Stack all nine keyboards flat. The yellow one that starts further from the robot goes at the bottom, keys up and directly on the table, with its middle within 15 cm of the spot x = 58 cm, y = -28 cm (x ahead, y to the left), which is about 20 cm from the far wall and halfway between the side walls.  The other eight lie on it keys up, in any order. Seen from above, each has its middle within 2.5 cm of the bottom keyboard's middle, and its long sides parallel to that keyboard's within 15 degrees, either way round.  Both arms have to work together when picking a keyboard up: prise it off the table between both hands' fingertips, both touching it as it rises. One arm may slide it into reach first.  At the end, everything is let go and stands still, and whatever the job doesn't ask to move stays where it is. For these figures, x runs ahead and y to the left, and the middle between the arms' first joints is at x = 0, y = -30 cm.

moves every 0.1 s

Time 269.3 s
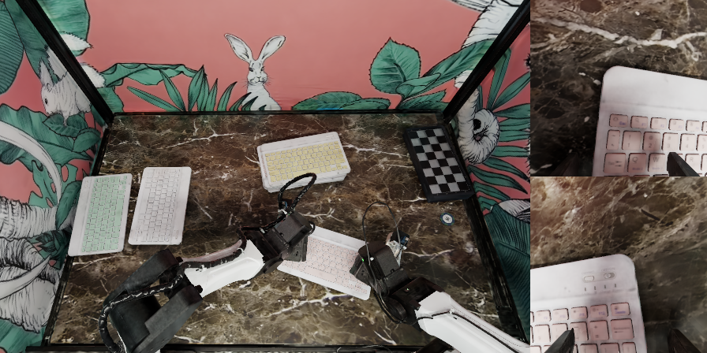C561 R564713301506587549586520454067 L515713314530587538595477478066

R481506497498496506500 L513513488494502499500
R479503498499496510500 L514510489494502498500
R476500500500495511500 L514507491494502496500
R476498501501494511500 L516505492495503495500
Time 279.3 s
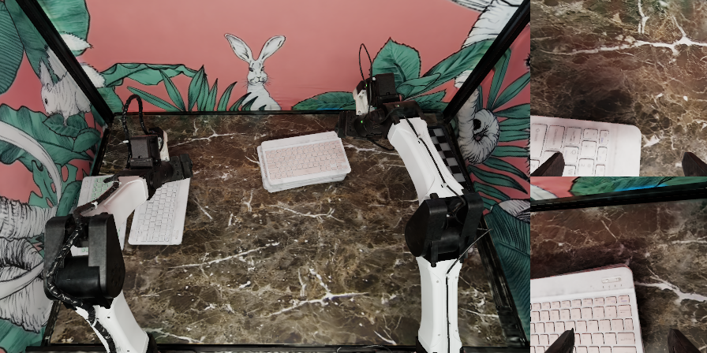C561 R555685389478585548597524503067 L429703370509577563598482507087

R500513495495498500500 L465507495502505503500
R500514495495498500500 L470508495502505503500
R500513495495498500500 L473509495501504503500
R500514494495498500500 L472512493500504502500
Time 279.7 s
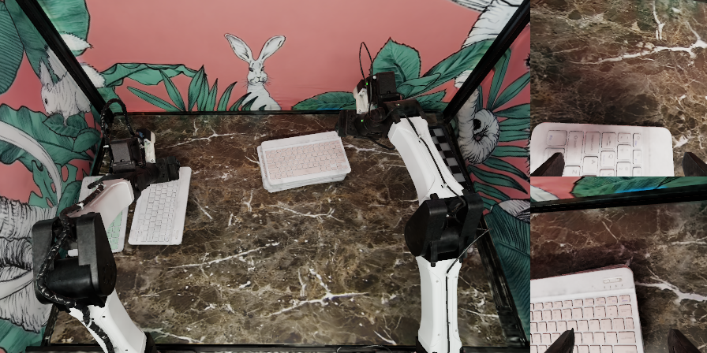C561 R555684389478585548597524503067 L421702370511575566599484502087

R500515495495498500500 L471514492499502502500
R500515495495498500500 L475516492
R500515495496498500500 L481519492497501501500
R500515495496498500500 L484520492497501501500
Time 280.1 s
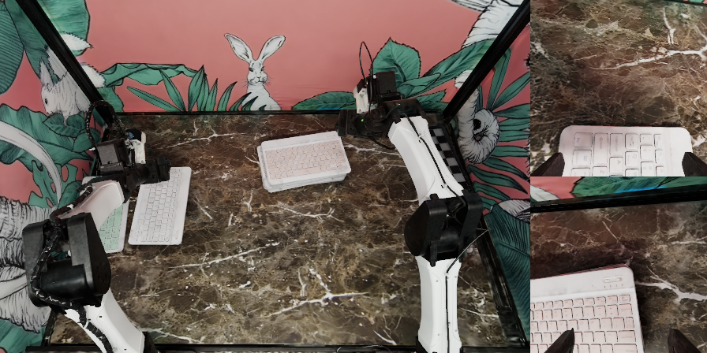C561 R555684389478585548597524503067 L415701370512573567599485499087

R500516495495498500500 L484522491496500501500
R500515495496498500500 L483524491496500501500
R500513495496499500500 L483525491495500500500
R501508497 L483527490495500500500
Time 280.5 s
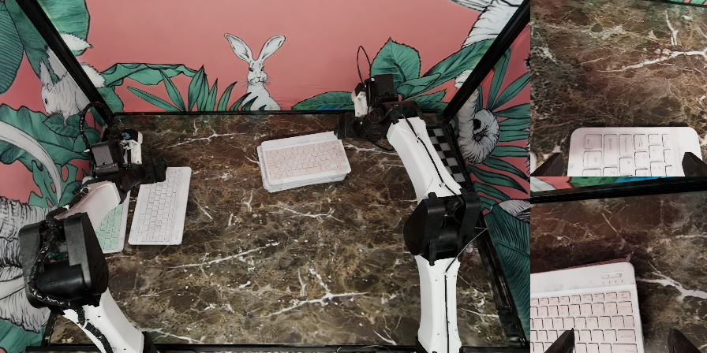C561 R555687388477586545597524504067 L413701370512572568599486497087

R501503499 L485526491495499500500
R501501499 L488524491495499500500
R502500500 L491523492495498499500
L492524491494498499500
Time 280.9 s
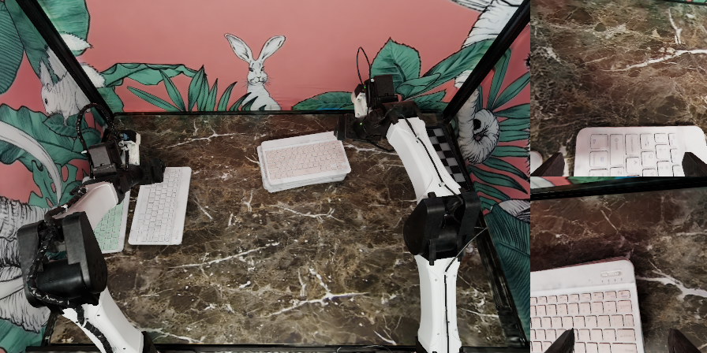C561 R555688387477587544597524504067 L412702370512572569599487496087

L491524491494498499500
L491524491494498499500
L492521491495498499500
L496513493496499500500
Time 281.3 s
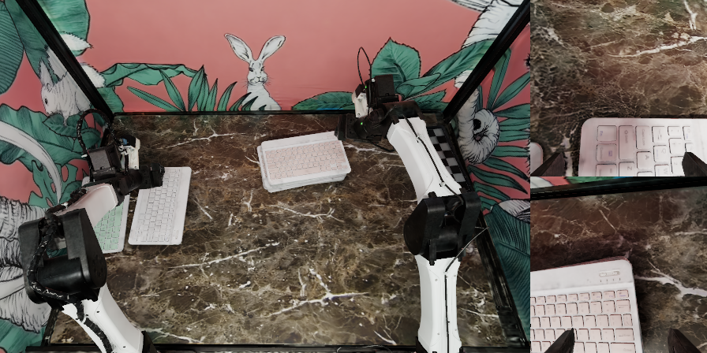C561 R555688387477587544597524503067 L410707368512575566599486498087

L499504498
hold
hold
L500503501
L500507501
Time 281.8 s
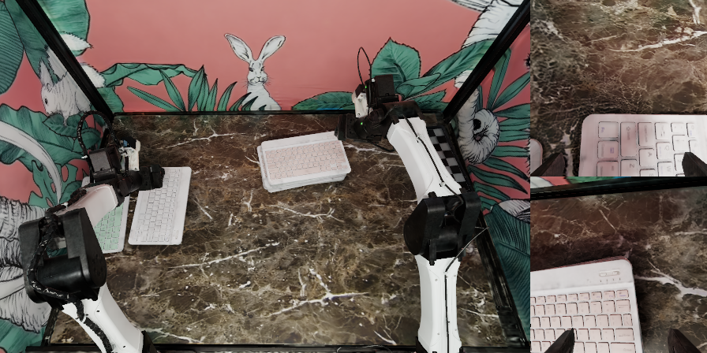C561 R555688387477587544597524503067 L409708367512575565599486498087

L500511501
L500512502
L500511501
L500512500500500500500
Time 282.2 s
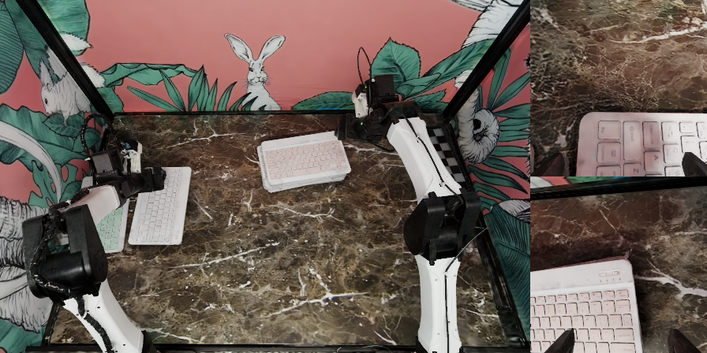C561 R555688387477587544597524503067 L409712367512576564599485498087

L501512496499500500500
L501513494497500499500
L502514491496500499500
L503518488494499498500
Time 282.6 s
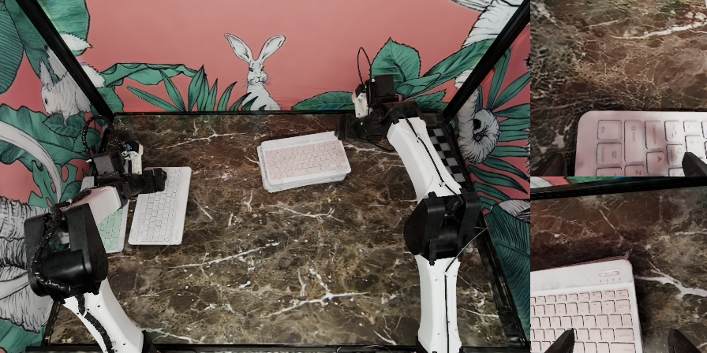C561 R555688387477587544597524503067 L409713367512576564599486498087

L504521485492499497500
L505525482491499497500
L508525483491500497500
L512524483491501497500
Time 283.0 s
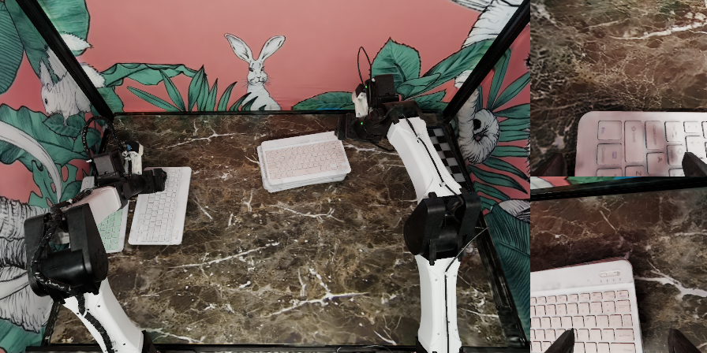C561 R555688387477587544597524503067 L409713367512576564599486498087

L518523484491503496500
L522522485491504496500
L528520486492506496500
L534518488493507496500
L537515489494509496500
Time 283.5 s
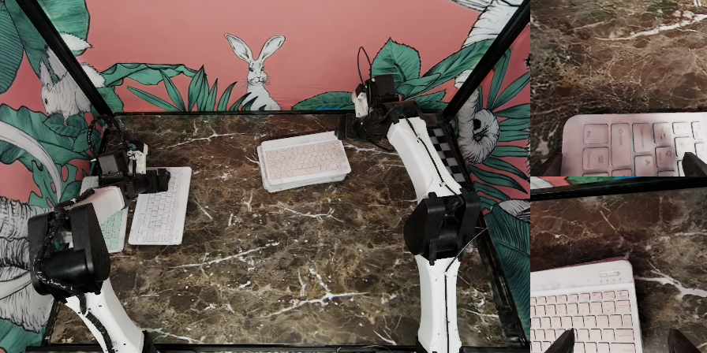C561 R555688387477587544597524503067 L413713368514575564599487494088

L536512490495510495500
L536512489495511495500
L537511489495512494500
L539511488494513495500
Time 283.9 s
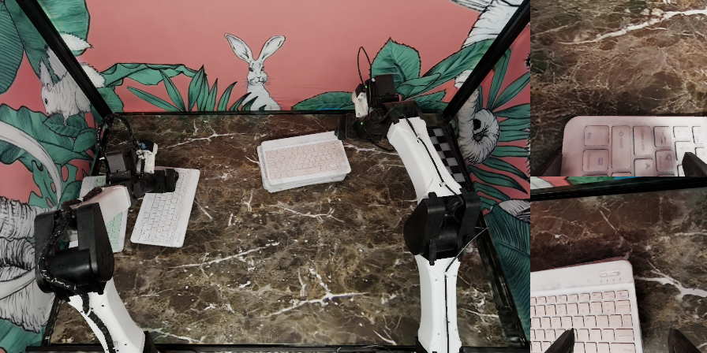C561 R555688387477587544597524503067 L420713368519575563598487486088

L539511487494513495500
L539512485494513496500
L539512484493514496500
L539512483493514496500
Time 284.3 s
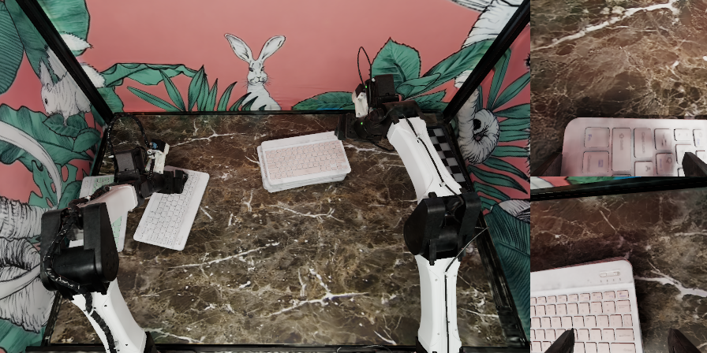C561 R555688387477587544597524503067 L427713368525575562596487476088

L538511482493514496500
L539511481493514495500
L539511480493514495500
L539511478492514496500
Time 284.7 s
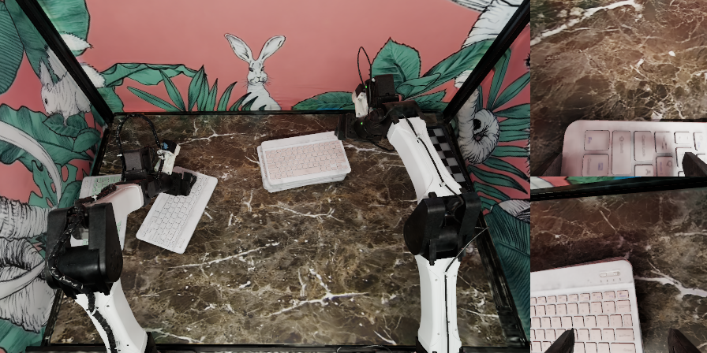C561 R555688387477587544597524503067 L434713367532574559593487466088

L538511477492514496500
L538512476492514496500
L537511474492514496500
L537511473491514496500
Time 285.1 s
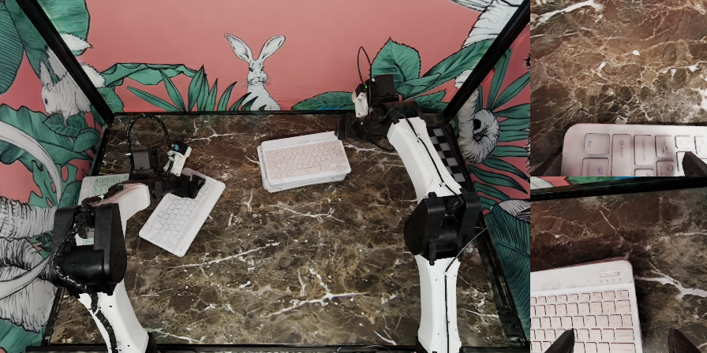C561 R555688387477587544597524503067 L441713366538574556589487456088

L537511471491514496500
L536511469491514496500
L536511468491514496500
L536511466490513496500
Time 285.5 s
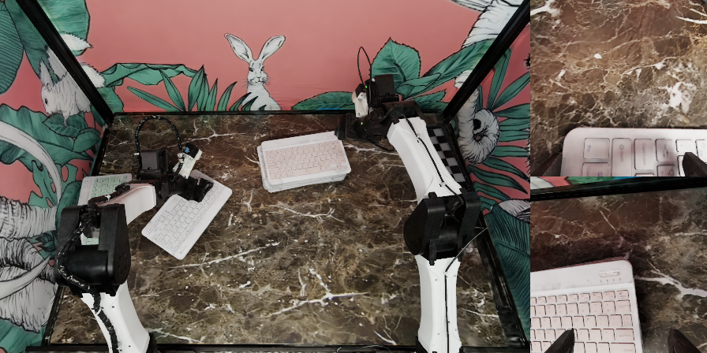C561 R555688387477587544597524503067 L448713364543574552584489446088

L536511465490513496500
L536511463489513496500
L534511462489513496500
L533510461488513497500
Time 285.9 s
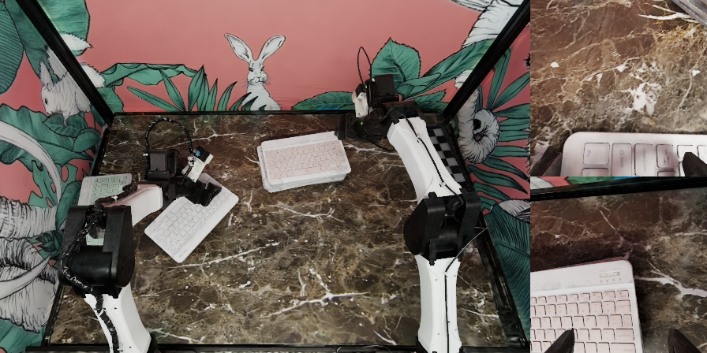C561 R555688387477587544597524503067 L455713361548573548578489438088

L532510460488513497500
L531510459488513497500
L530509458489513497500
L522504465490510497500
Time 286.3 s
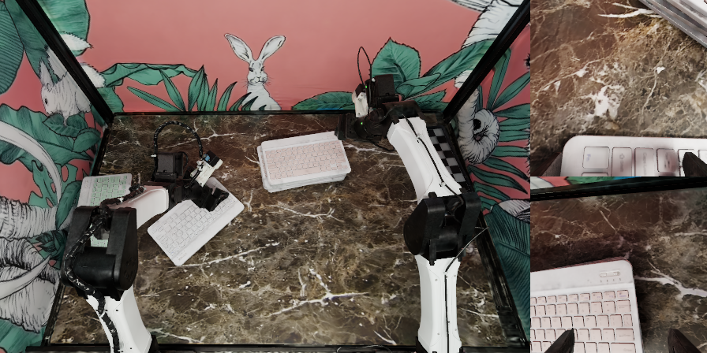C561 R555688387477587544597524503067 L461713357553574542571490430088

L515500473491506498500
L510497479492504498500
L508494483493502498500
L507492485494502498500
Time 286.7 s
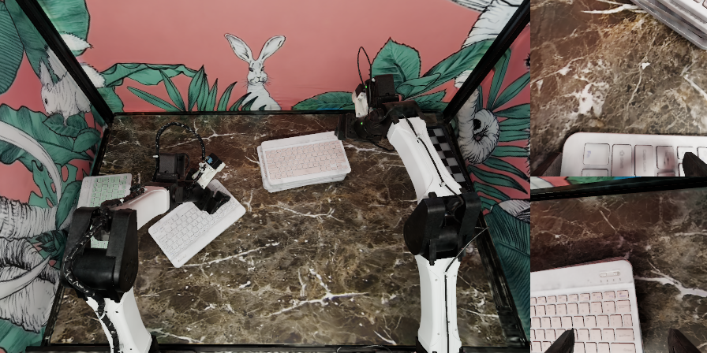C561 R555688387477587544597524503067 L462713355554574540569488428088

L506490488495501498500
L506488491496501498500
L505486493497501498500
L505485495
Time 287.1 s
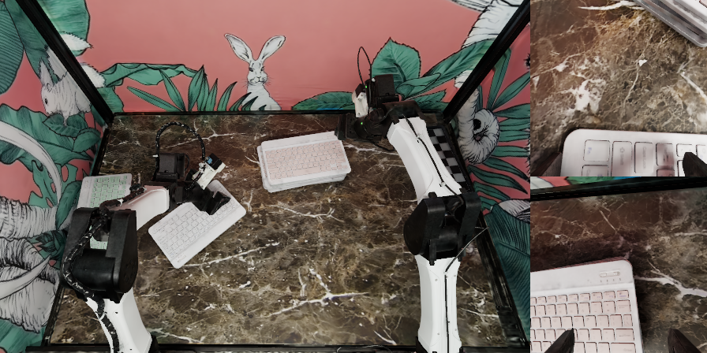C561 R555688387477587544597524503067 L462713354554575538569487428088

L505485495
L505485496
L505486496
L505486496
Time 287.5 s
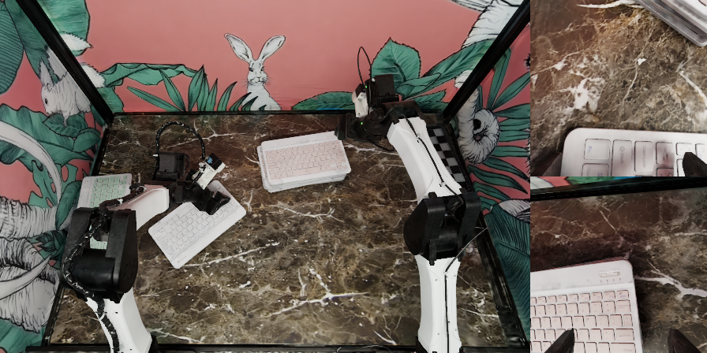C561 R555688387477587544597524503067 L462713353554576537569486428088

L505486497
L505486497
L505486498
L505488500
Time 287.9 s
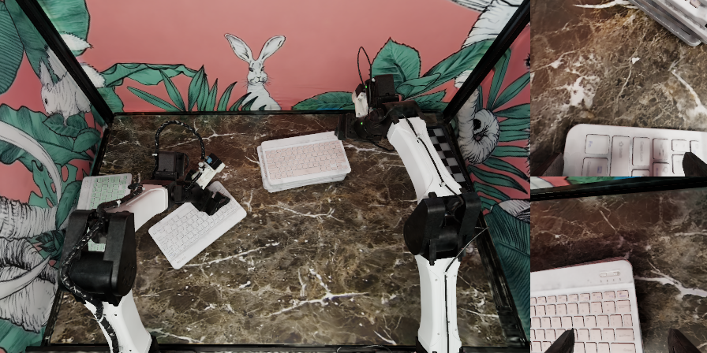C561 R555688387477587544597524503067 L462711352555576536568485428088

L504491502
L503496502
L501499502
hold
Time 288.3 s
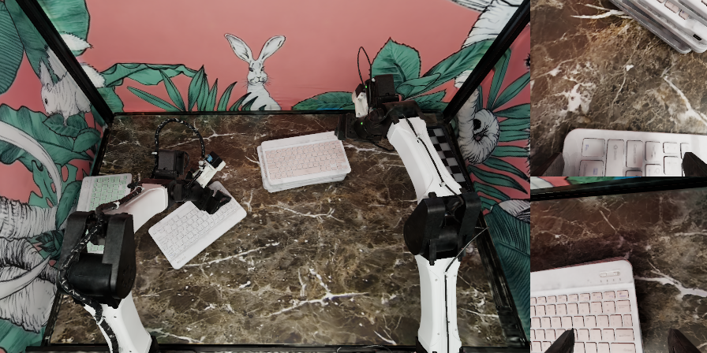C561 R555688387477587544597524503067 L463709352556575536568484428088

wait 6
R492496496500498500500 L497496498501496500500
R484492493 L494491495500492500500
R473491487500495500500 L488491488498485500478
R462490482501494500500 L483493483497480500478
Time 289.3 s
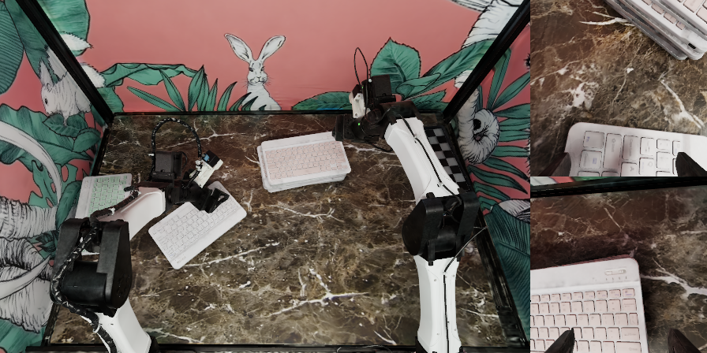C561 R552688386476587543597524505067 L462706351554574540572484433072

R468490484501495500500 L485500487497484500488
R467487484503495501500 L483504488496482500500
R468480487505495501500 L481505488496479500500
R474479489506496501500 L482506487495481500500
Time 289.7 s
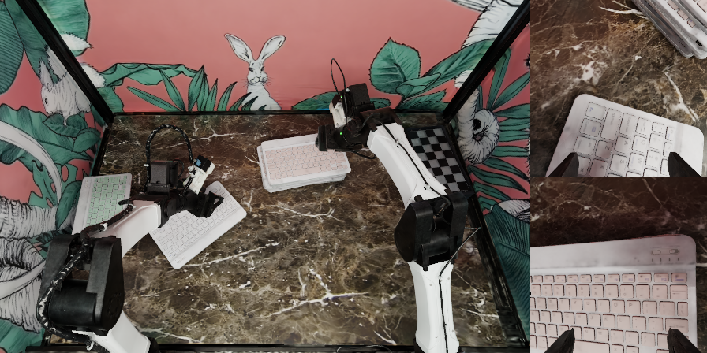C561 R540691380473589538596524512067 L459705346548575546582480446066

R470479488506496502500 L480503487496479500500
R464481485506495502500 L479502489497477500500
R469483488505496502500 L481505487497480501500
R467483487506495502500 L479505487496479500500
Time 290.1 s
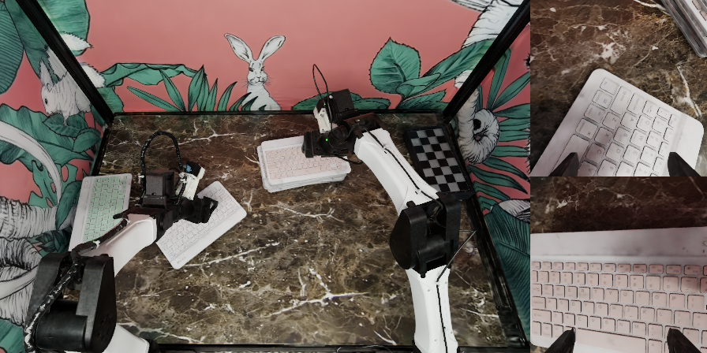C561 R530691376471588537595524518067 L455704342540576552590478462066

R466484487506495502500 L478505487496477500500
R473485488505497501500 L481506487496480500500
R468484488506496502500 L480507485496479501500
R465484486506495502500 L479507485496477500500
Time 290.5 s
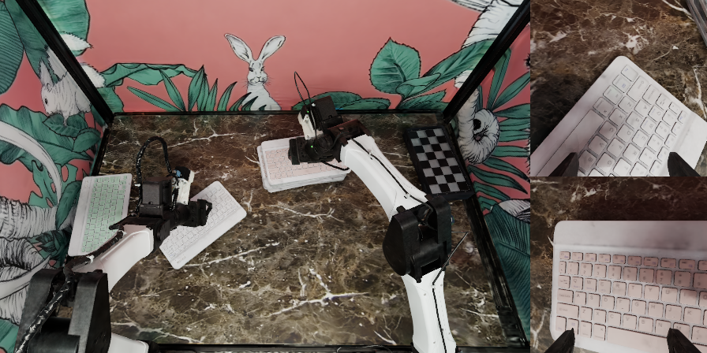C561 R520692372469588537594524523067 L450704338531577556595476480066

R472485488505496502500 L481508486496480501500
R468485487505496502500 L480507484496479501500
R466487486505496502500 L479507484496477501500
R472488488505497502500 L481508484496480501500
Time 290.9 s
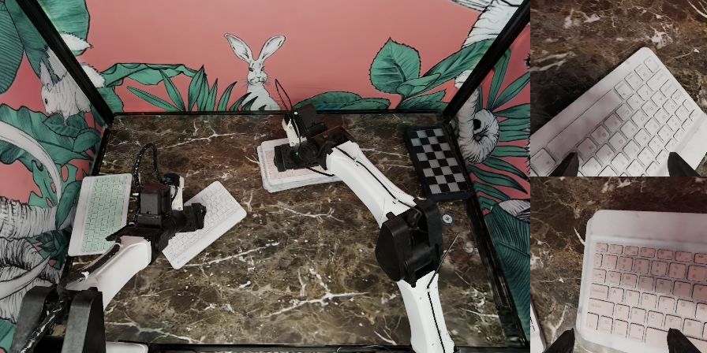C561 R510692367466587536593524529067 L447703334522578559596474498066

R468491486504496502500 L480509483495479500500
R466494485504495502500 L478510481494477500500
R472493489504496502500 L480511481494480501500
R468497487504496502500 L479512478493478501500
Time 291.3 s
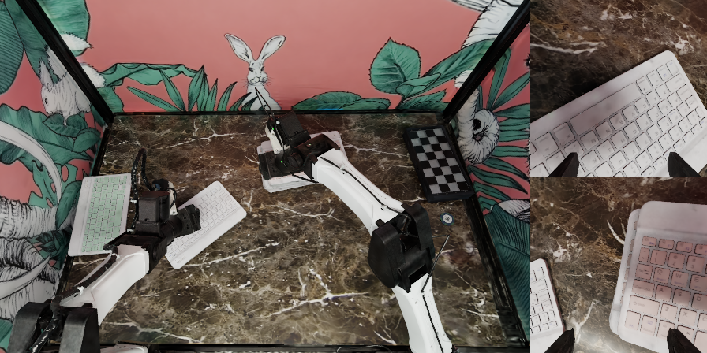C561 R499692362463586536590524535067 L443703331513578561595472516066

R466501486503496501500 L477513476493477501500
R471502489503497501500 L479514477493480502500
R467507488502496501500 L478514475492479502500
R465510489502495501500 L477513475492477501500
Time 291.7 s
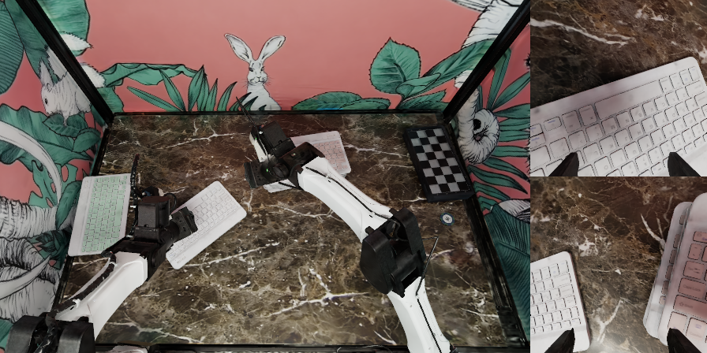C561 R490693357461585535588524540067 L439703327504580560589470534066

R470509492502496501500 L478514475492479502500
R467511490503496501500 L477514474492478502500
R465511488503496501500 L476515472491477502500
R468509491503496502500 L478515473491480502500
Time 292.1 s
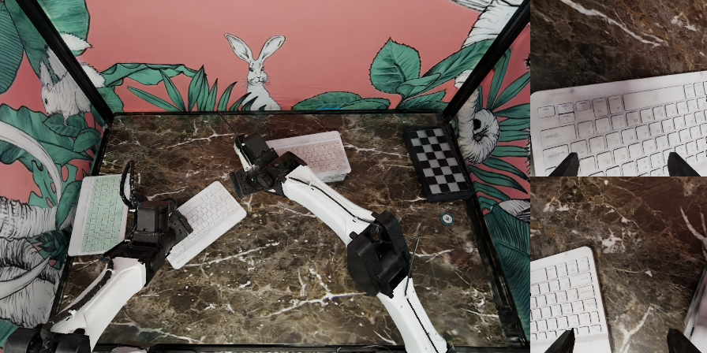C561 R480697353459585533586524545067 L435704323495582557581470551066

R469511492503496502500 L479514474492481502500
R474511494503497502500 L480514476492483503500
R477510496503498502500 L481514476492484503500
R480509497502499502500 L482513478493486503500
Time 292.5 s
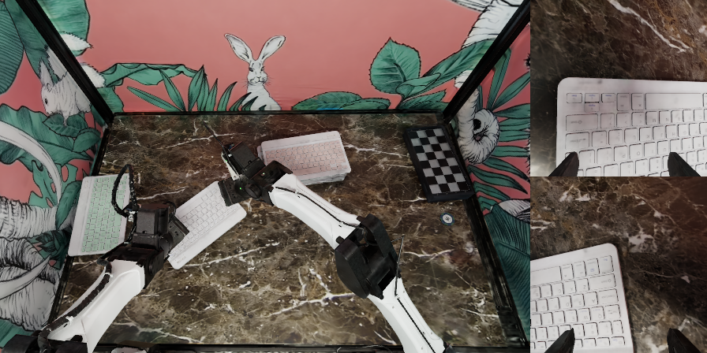C561 R473702350458585531584524549067 L432704320489584554573470562066

R484505498 L485512480493489504500
R488505500502499502500 L486512482494491504500
R491505501 L487512484494493504500
R491507501 L488511485494494504500
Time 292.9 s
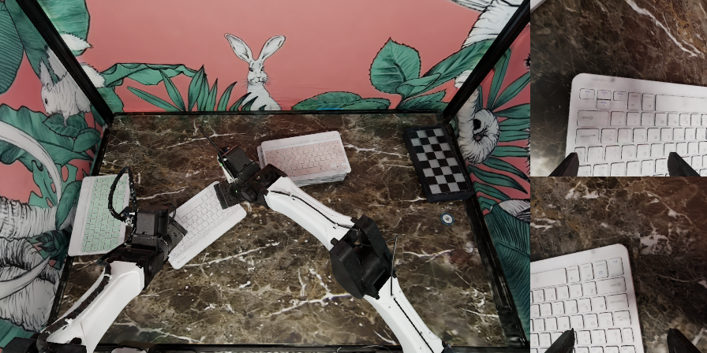C561 R470704349457585531583524550067 L431705318487584552569470566066

R491509500 L488511485494494504500
R491510499 L488511485494494505500
R491510498 L487510485494494505500
R493508499 L488510485494495505500
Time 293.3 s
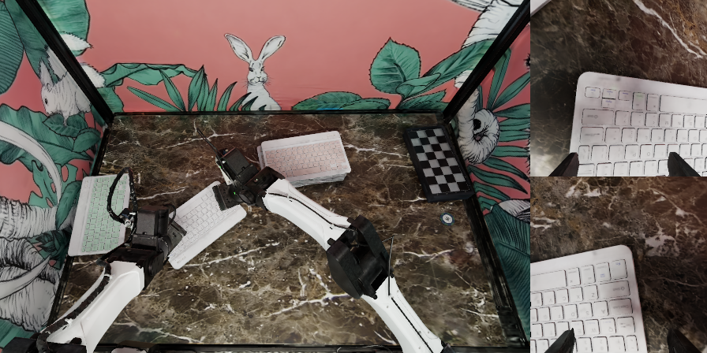C561 R468706349456584531583525550067 L430705317485585551567471569066

R494507499 L489510486495496505500
R496506499 L489509487495496505500
R497506499 L489509488495497505500
R497506499 L490510488495497505500
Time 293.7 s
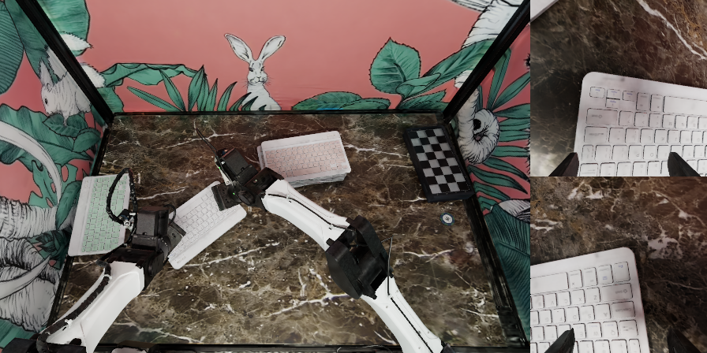C561 R468706349455584532583525550067 L429705316484585550566472570066

R498506498 L491509489495497504500
R498506498 L494507492496498503500
R500506498 L496504496
R500504499 L499503498
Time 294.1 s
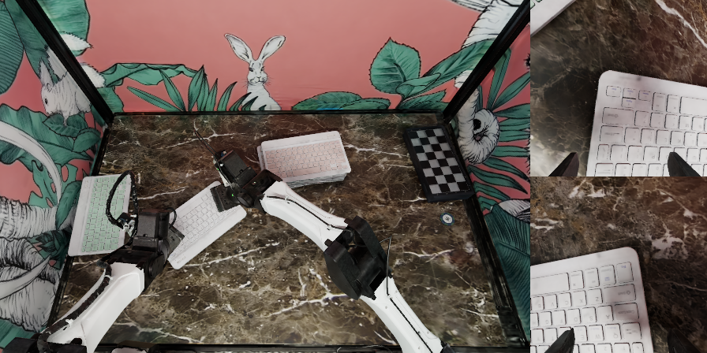C561 R467707349455583532583525550067 L428706314480586547566476572066

R501502500 L500503498
L500503499
L500502499
hold
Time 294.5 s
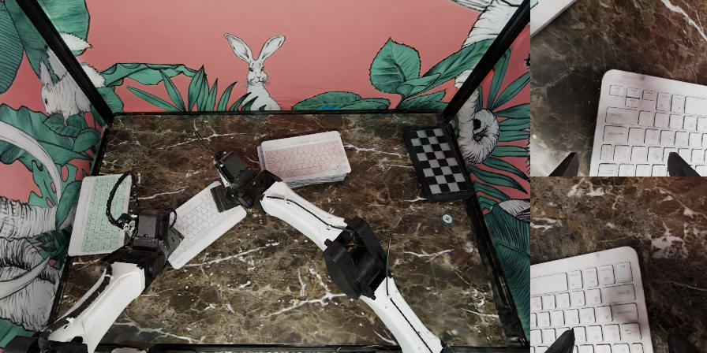C561 R467707349456584532583525550067 L427707314480586546566477572066

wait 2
R501505500500499499500 L499505501
R502510500 L498510500
R501514500 L498512501
R501515501 L499510503
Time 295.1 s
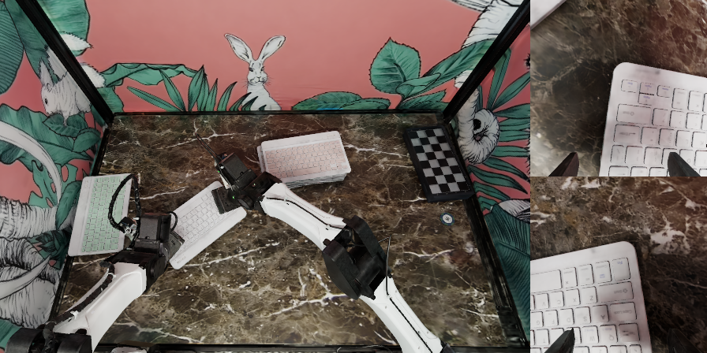C561 R468710348456584532583524550067 L427711312479588543565480573066

R500513501 L500505507504501499500
R501511501 L500504508504501499500
R502510499500500499500 L501504506503501499500
R505514495497499497500 L501504504502501498500
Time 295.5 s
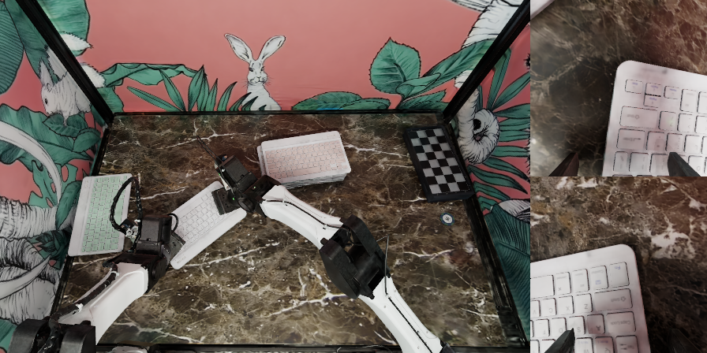C561 R467712349455583534583525551067 L427713312479587544565479573066

R509519492495499495500 L502505500500501498500
R511522490494499494500 L503508496498502497500
R512526488493500493500 L503510493496502497500
R514530486492500493500 L504512490495502496500
R515533485491500492500 L504512490495502497500
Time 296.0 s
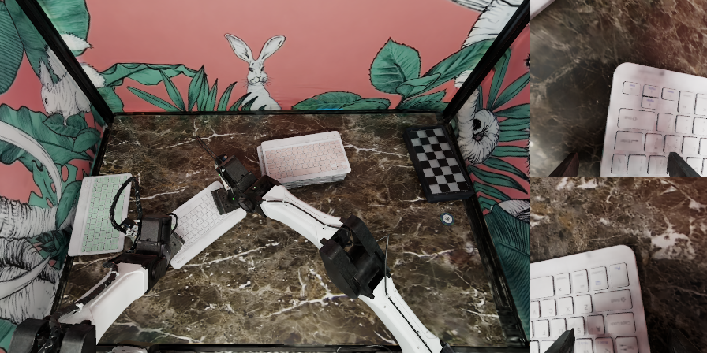C561 R467712349455582534583525551067 L427713313479587545565478573066

R517537482490499491500 L503512490495501497500
R513537477489499490500 L507511494495501497500
R507537473489499490500 L512511499496502496500
R501534468488497492500 L515508503498503495500
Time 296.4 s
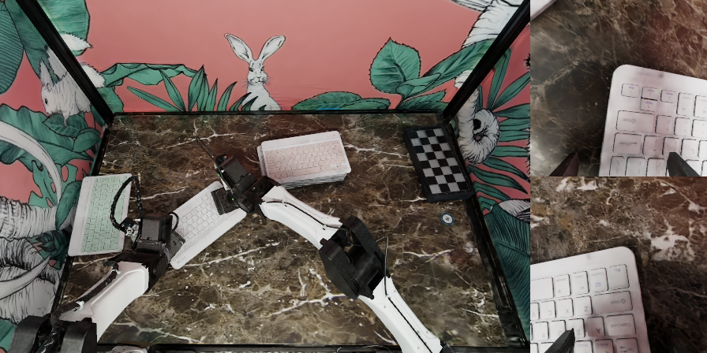C561 R466712349456582535583523550067 L427713313478587544565479573066

R496531464487495495500 L518505507500503493500
R492528461486493497500 L520502509502504491500
R489526459486492498500 L522499512504505489500
R488525458485491499500 L523497513505505489500
